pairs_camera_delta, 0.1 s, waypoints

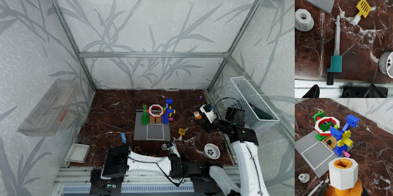R 297 121 701, -56 -13 82, 74 -53 41, 37. L 188 355 713, 30 13 94, 85 -49 -20, 62. Camera 894, 0 -64 -77

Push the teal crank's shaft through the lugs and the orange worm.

R: position x=-3 y=+4 z=-1 rotation rx=-1.1 ry=-1.2 rz=+0.2 grip=-37 | L: position x=+3 y=+22 z=+8 rotation rx=+5.0 ry=+0.1 rz=-2.0 grip=+1
